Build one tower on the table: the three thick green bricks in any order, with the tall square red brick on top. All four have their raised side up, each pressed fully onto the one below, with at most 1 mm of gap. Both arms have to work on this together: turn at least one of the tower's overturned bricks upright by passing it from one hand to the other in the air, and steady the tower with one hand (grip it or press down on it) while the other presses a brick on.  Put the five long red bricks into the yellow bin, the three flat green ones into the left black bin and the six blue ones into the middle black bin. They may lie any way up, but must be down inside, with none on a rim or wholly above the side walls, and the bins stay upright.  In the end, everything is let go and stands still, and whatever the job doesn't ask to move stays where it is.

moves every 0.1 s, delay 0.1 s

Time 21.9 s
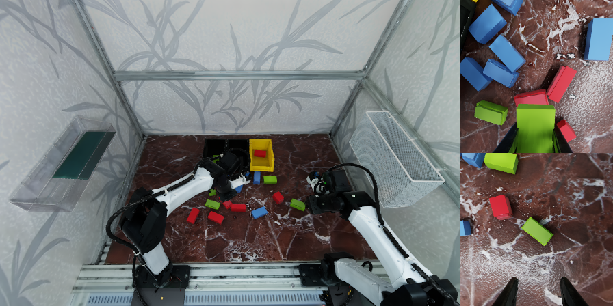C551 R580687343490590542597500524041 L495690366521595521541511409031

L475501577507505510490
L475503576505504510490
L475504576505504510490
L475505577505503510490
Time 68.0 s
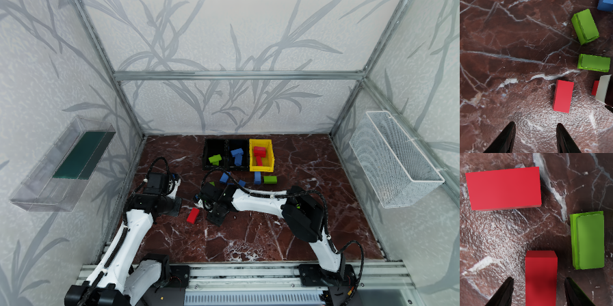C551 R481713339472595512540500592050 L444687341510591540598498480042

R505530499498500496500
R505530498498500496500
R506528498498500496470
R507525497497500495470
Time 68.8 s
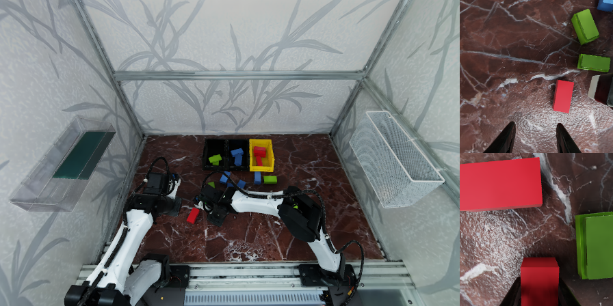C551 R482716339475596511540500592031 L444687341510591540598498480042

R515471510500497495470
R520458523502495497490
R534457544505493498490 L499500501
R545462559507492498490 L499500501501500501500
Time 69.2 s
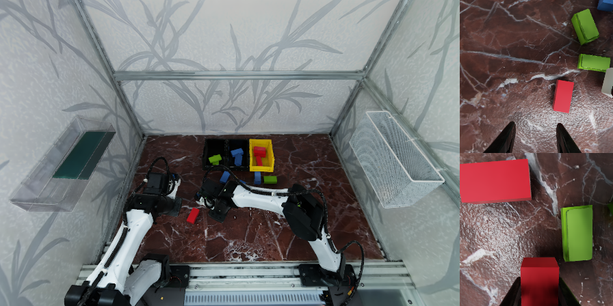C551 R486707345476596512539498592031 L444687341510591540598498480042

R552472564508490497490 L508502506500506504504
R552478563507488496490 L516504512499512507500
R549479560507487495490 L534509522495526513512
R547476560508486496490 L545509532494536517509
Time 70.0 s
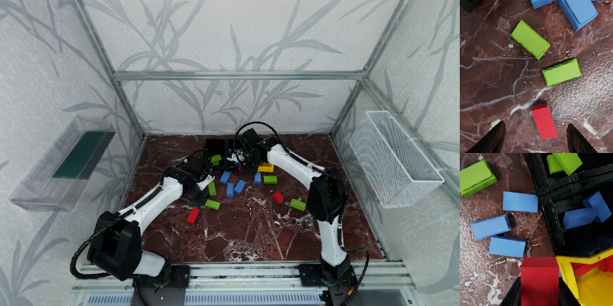C551 R522685395476591533530475592031 L474694359507598520562511422069

R544507556501487494490 L557516530485554515514
R542514556502488495490 L555517526484554514510
R532528545501490496490 L547516520485548511512
R522539535500491497490 L540515515486542509507
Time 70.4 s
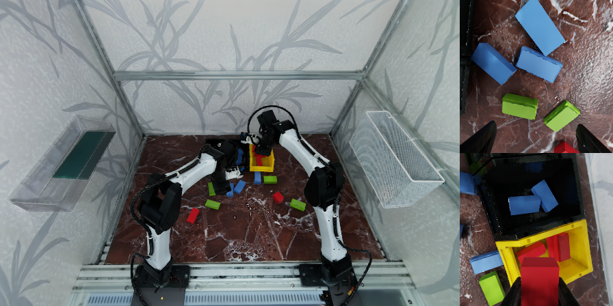C551 R537684415478590539525467591031 L495698374503599510515510402085

R511550520498492498490 L524519506488530506505
R501554515499493500490 L513524498489520504500
R497552509499495501490 L501524489490511504500
R496552505498496501490 L497520488491506503500
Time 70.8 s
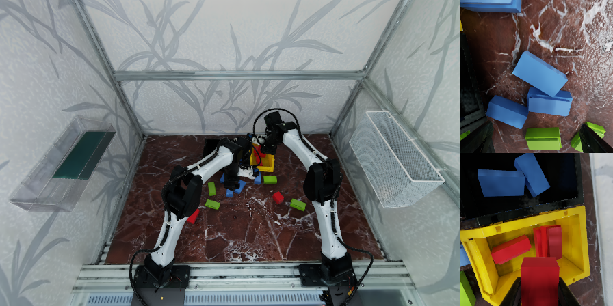C551 R540696419479590537521467592031 L501703378501600505496505400087

R496543503498497501490 L497513489493503502500
R497535501497497500490 L497510490494502501500
R497527501497497501490 L498510489494501501500
R497523500497498501490 L498510489494501501500
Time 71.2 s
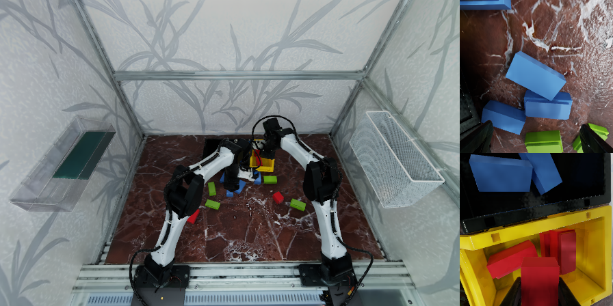C551 R540700419479590537520467592031 L501703378501600505494505400087

R497522499496498501490 L498510489494501502500
R498523497496498500490 L497510489494501502500
R498523497495498500490 L497509490494501502500
R498523497495498500490 L496509492495500502500
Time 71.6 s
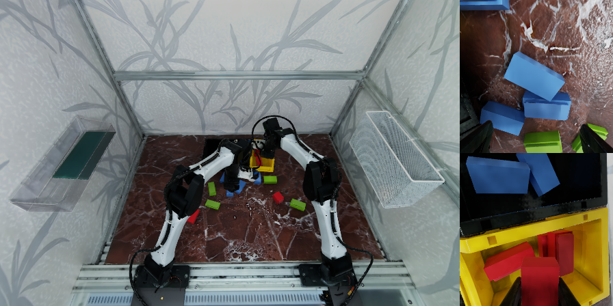C551 R539702419478590537520467592031 L501705376500600502494502400087

R499520497496498500490 L497506494496500501500
R499511498 L498502496
R500502499 L500500498
R500498501
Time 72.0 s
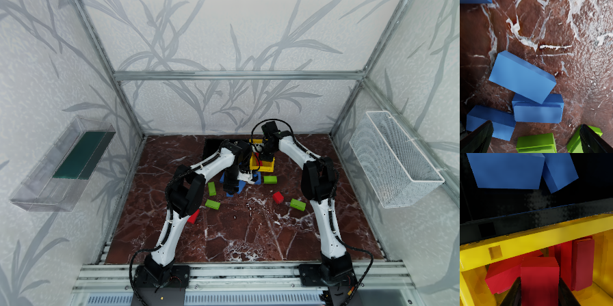C551 R539706419478591534518470594031 L500706375500600499494499400087

hold
R501498500
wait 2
R500498500
R500498500
R500498499
R500498500
R501498498499500500514 L502509503502500500500
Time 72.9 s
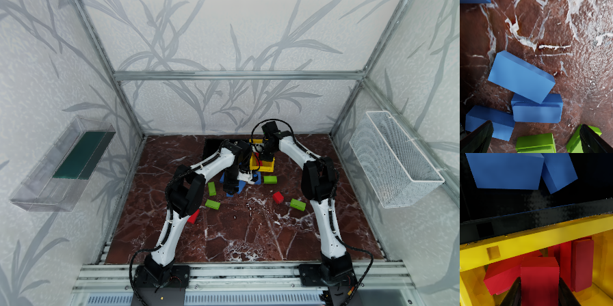C551 R539707419477591534518469593031 L500706375500600499494499400087

R501498497499500499510 L503520505
R502488496498501499509 L502529505
R502478495 L502532506
R506459490499506501500 L501527505
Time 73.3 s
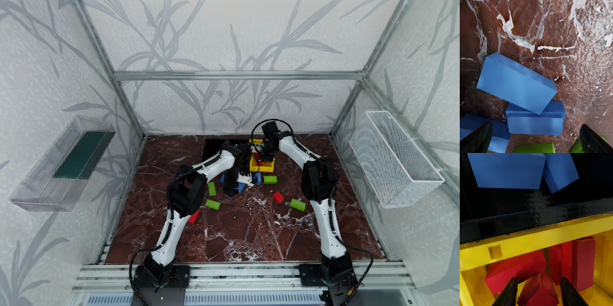C551 R539706418478592533518471594041 L500713374499600498494498400087

R509443486501510503500 L502520506
R518448469500518506500 L503513507503500499500
R526455457500525508500 L503511507503500499500
R536470441498531509500 L502511506
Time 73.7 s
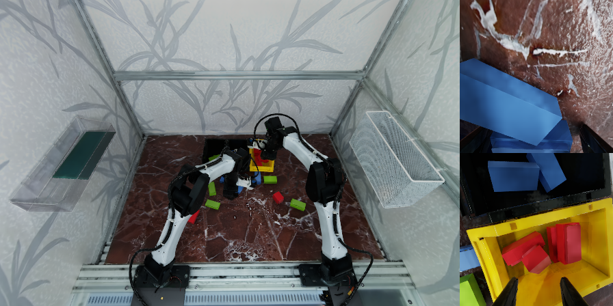C551 R543694409478592533530474592041 L500718374499600498494498400087

R539477439499535510500 L501512504
R541481436499538510500 L499512501500500501464
R541479436500539510500 L498512499499500501464
R541478437501540510500 L497505498499500502479
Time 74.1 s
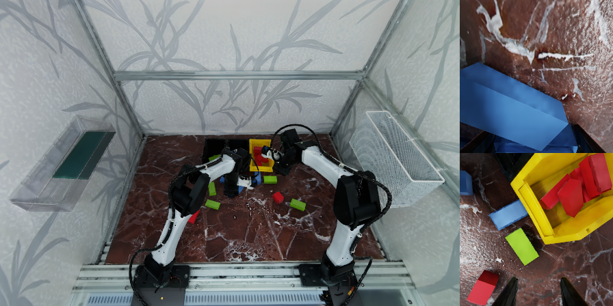C551 R557691383482593532560484579041 L501718375500600499494499400063

R542480434500540510500 L496498497499500502489
R542483432499539510500 L496487496498500502460
R542485429498539510500 L495477496498500502460
R541488432497536510500 L498456506502500501460
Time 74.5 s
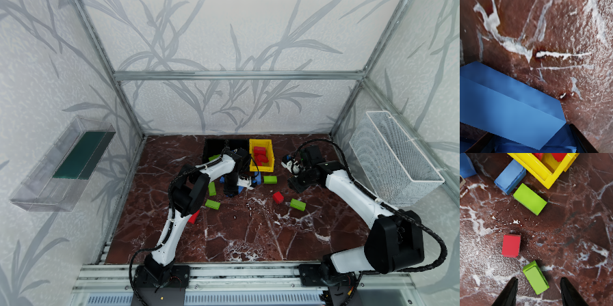C551 R570685361485591539585492552041 L500717374499600497494497400063

R539490435497533509500 L503438517507499498490
R528501454498524506500 L511435546518497493490
R517512470498516504500 L513441568527495490490
R507517485496508502500 L511452583531493489490
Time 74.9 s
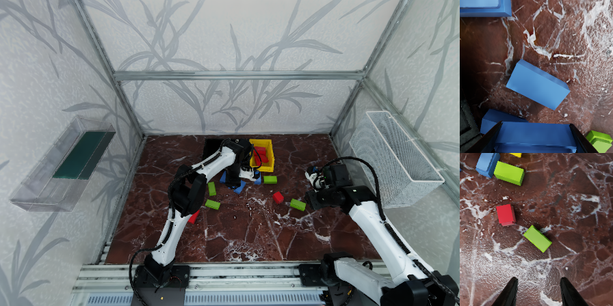C551 R580683345489589544596498527041 L504701383505599509495509401063

R504515493497505501500 L510462591533492488490
R502504500500503500500 L513469596534492487490
R501500502 L515471597534492486490
R501497504 L515479590532493486490
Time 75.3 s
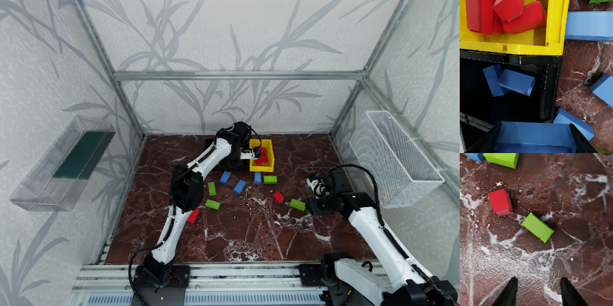C551 R581688342490591540597500525041 L509692411517590540506539408063

R501497504 L514486582531493487490
R501497504 L509503561524495490490
R501497503 L507514547519496492490
R501498502 L504519531513497495490
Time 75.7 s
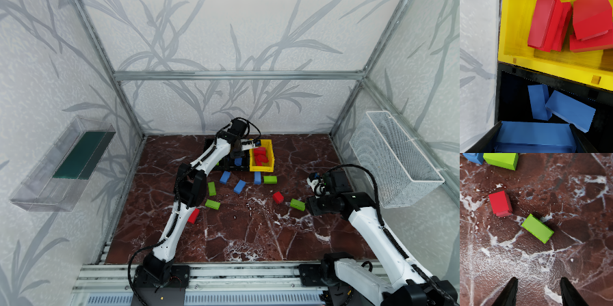C551 R581687342490591541597500524041 L511697424523582553513552415063

R501498502 L501520523510497497490
R500498501 L499512518508497498490
L498504516508497498490
L497502513506497499490
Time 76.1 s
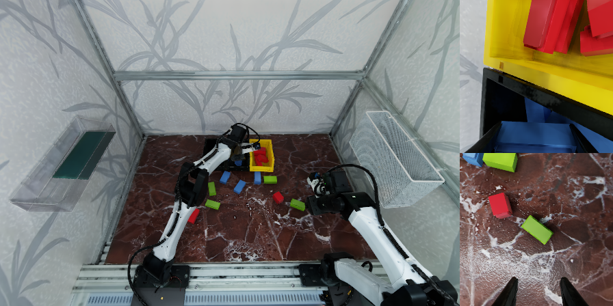C551 R581687343490590542597500523041 L512703427524578557514556418063

L496502510504497500490
L495502508503497500490
L495502508503498500490
L495502508503498500490
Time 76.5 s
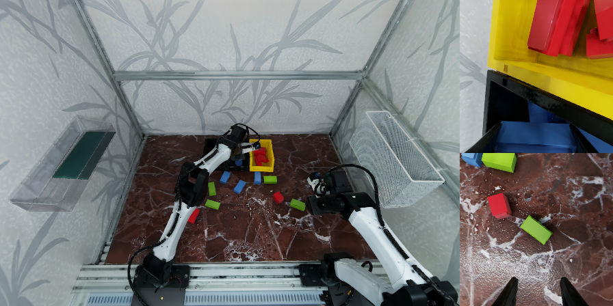C551 R581687343491590542597500523041 L513703428524578558514556419063

L494502508503497501490
L495502507502498501490
L496502505
L497502504
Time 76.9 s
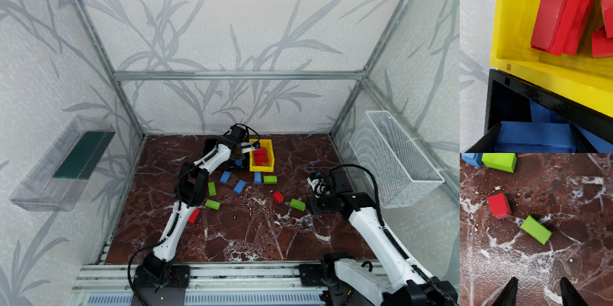C551 R581687343491590542597500523041 L512703429523577560515558420063

L498502502
hold
L501502499
L500502499
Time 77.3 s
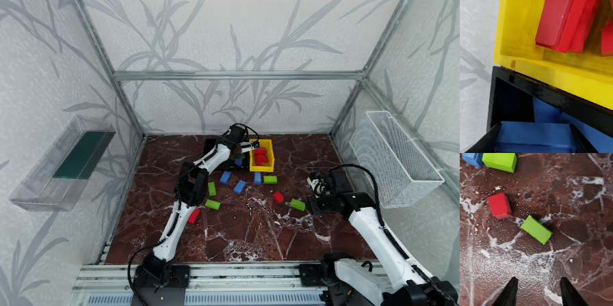C551 R581687343491590542597500523041 L511703430523576560516558420063

L500502499
L500502499
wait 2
L500502499
hold
L500502499
hold
L500502498499500500514
L499503497499500500510
L498495496498500501509
L498481495498500501500
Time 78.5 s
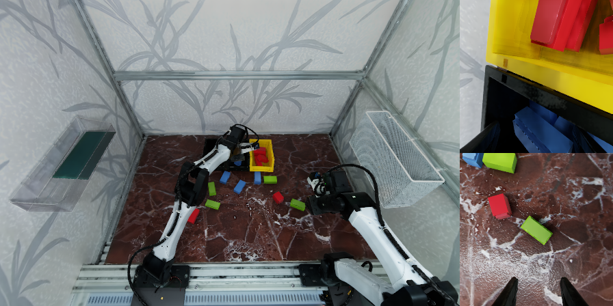C551 R581687343491590542597500523041 L511706429522579558514556418073

L496457489498501502500
L493441482498503502500
L485447462494506505500
L477452443492509507500
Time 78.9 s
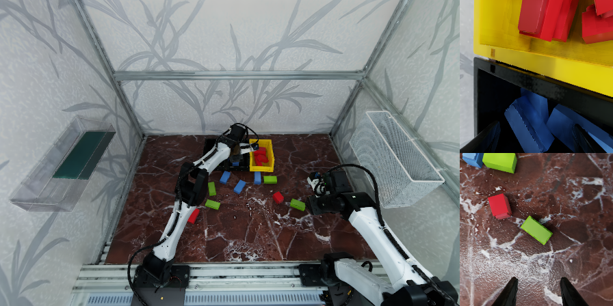C551 R581687343491590542597500523041 L508704424518584551510550414073

L471455428490511509493
L470459424489512508493
L472467424488513507493
L473475422486514507500
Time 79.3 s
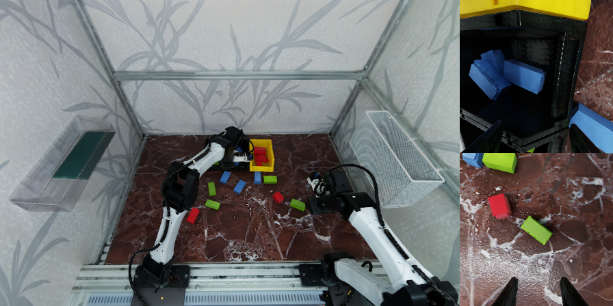C551 R581687343491590542597500523041 L494699398508594532494533406065

L473480420484514507495
L473480419483515506500
L473480420484515504495
L474481419484515503500
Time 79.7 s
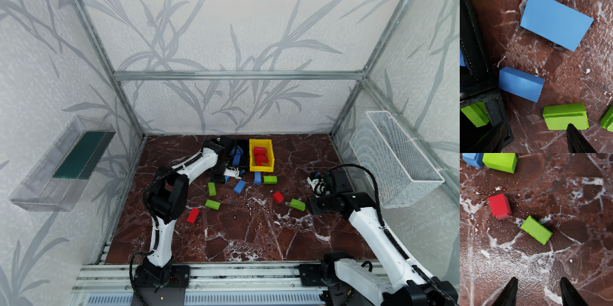C551 R581687343491590542597500523041 L485700377501599514482514403060

L480491432487512501500
L485502444490510500500
L494509465494507498500
L501511481498504496500
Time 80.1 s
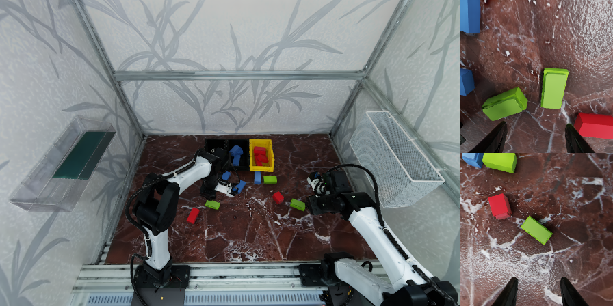C551 R581687343491590542597500523041 L476705358494600498472497404059

L507501495502502494500
L509497499503502494500
L509493499503501494500
L508491497502501495500
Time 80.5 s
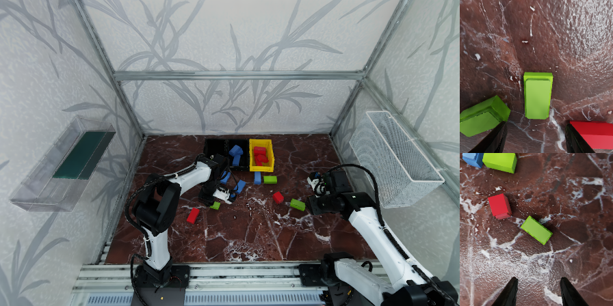C551 R581687343491590542597500523041 L476708358495600499471497404059

L507490496501501495500
L507490496501501495500
L507489496501501495500
L507489496501501495500
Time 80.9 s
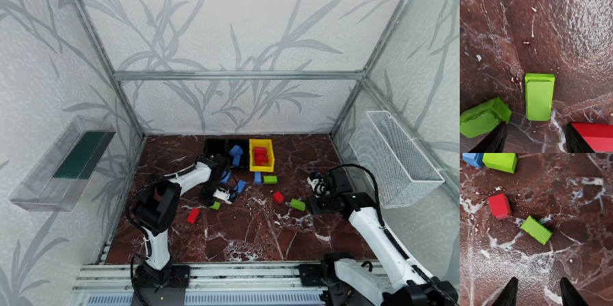C551 R581687343491590542597500523041 L477708358496600499471497404059

L506490497501501496500
L504490498502501497500
L502492499
L501496499
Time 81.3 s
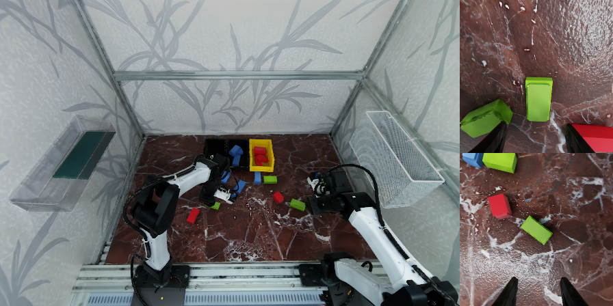C551 R581687343491590542597500523041 L478706357499600500470500405059

hold
hold
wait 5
L501512502
L503522505501500499500
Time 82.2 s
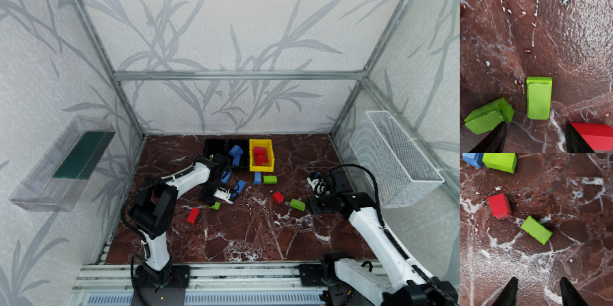C551 R581687343491590542597500523041 L478706357500600500470500405059

L502531504
L502537504500500500500
L502531504
L503523505
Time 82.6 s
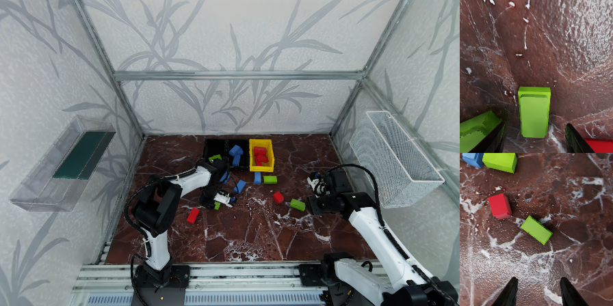C551 R581687343491590542597500523041 L478715356499600499470499405059

L503516505
L502513504
L502513503500500500494
L501514502499500501494
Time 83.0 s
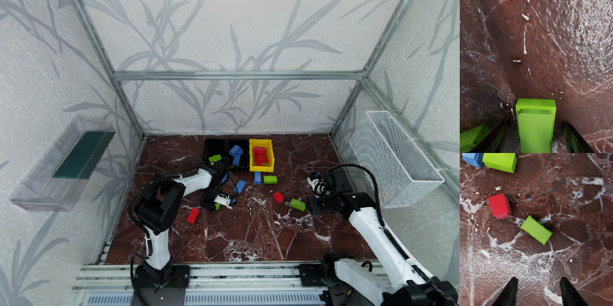C551 R581687343491590542597500523041 L478718357500600501470501405056

L500512501499500501463
L499511500498500501466
L499504499498500501481
L498498498498500502489
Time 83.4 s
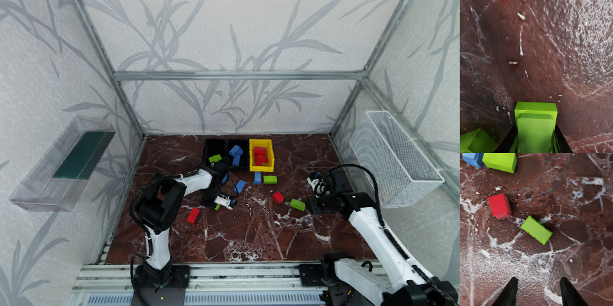C551 R581687343491590542597500523041 L478718356500600500470500405031

L498489498498500502470
L497480497497500502470
L498461505500499501470
L500444513503498500490
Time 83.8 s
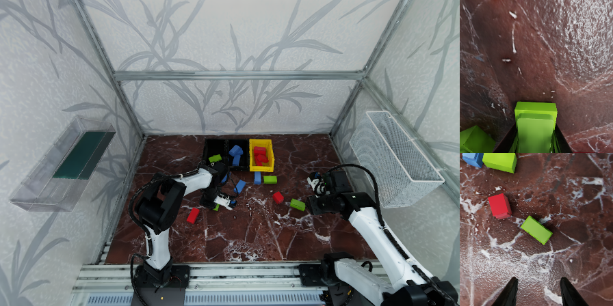C551 R581687343491590542597500523041 L478715355498600496470496405031

L501447540509495499490
L500458562512491499490
L494478577513488501490
L491495581511486502490
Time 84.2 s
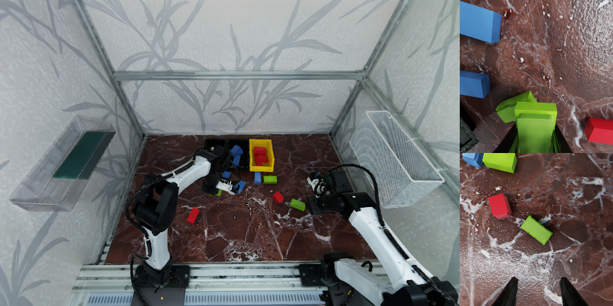C551 R581687343491590542597500523041 L481698372503599510475511404031

L491503579510486502490
L492501580511486501490
L493496581513486500490
L494495581514486499490
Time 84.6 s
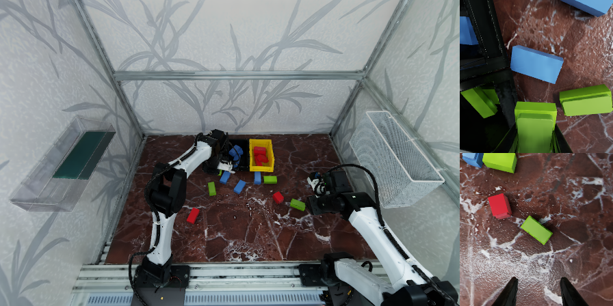C551 R581687343491590542597500523041 L480699397502598521487521403031

L494507566511488499490
L494520552509490499490
L493529529504493500490
L494530519503495501490
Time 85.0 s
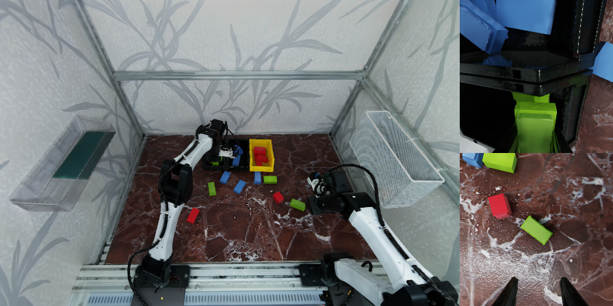C551 R581687343491590542597500523041 L480702413502596529495529404031

L494520514503496501490
L494516510503496501490
L493513509502496501490
L493512508502496501490
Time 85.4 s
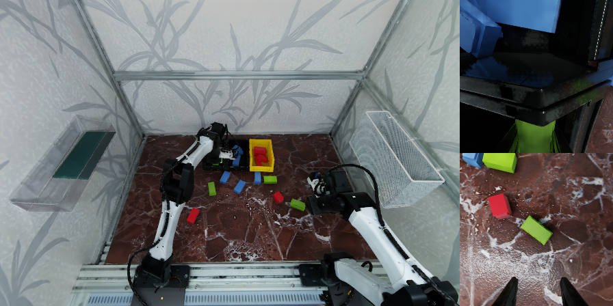C551 R581687343491590542597500523041 L480706413502596529495529404031

L494508510503496501490
L494507509502497501490
L493506509502497501490
L494506509502497501490
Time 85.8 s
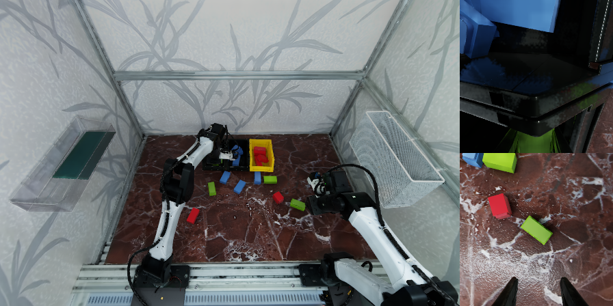C551 R581687343491590542597500523041 L480707414502596530496530405031

L494506508502497501490
L496505506
L498501504
L500499502
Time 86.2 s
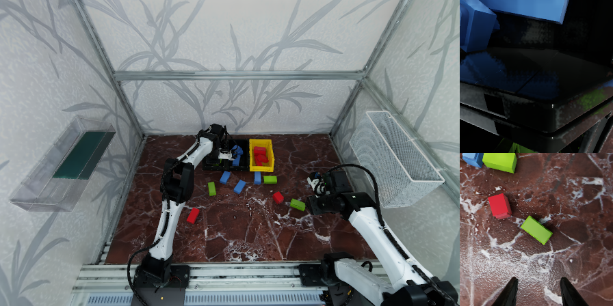C551 R581687343491590542597500523041 L479709415500595531498531405031

L501498501
hold
hold
L500499499500500500514
L500499498499500500510
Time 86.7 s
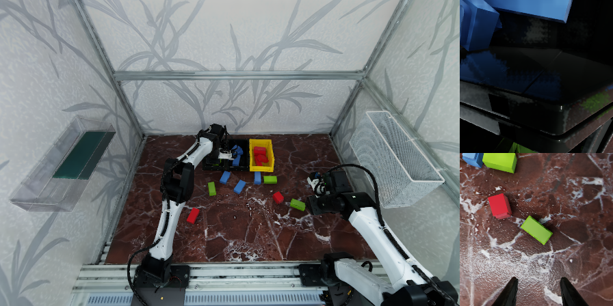C551 R581687343491590542597500523041 L479709415500595531498531405031

L500490497499500500509
L499480496498499500500
L498464490499495498500
L496454484500491496500
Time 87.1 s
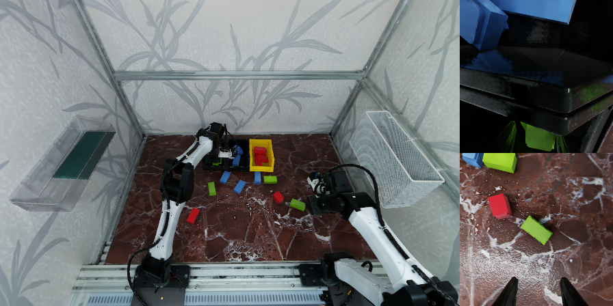C551 R581687343491590542597500523041 L479704416501595532500532405041

L492465467499484492500
L489469457501478489500
L485477443501471486500
L486483442502467484500
